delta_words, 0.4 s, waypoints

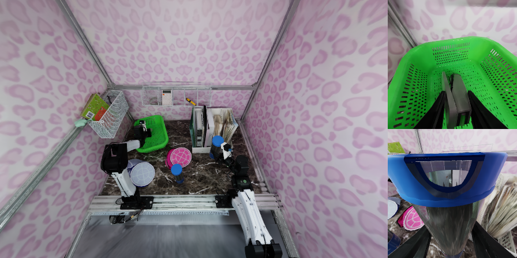R 139 642 367, -54 11 83, 84 1 54, 62. L -417 790 640, -11 48 87, 99 -1 13, 39. Camera 885, -1 77 64, 100 1 0

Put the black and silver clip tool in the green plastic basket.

R right 0 tipaway 0 close 41 L right 3 down 44 near 18 tipnear 8 cw 1 tipright 1 open 23
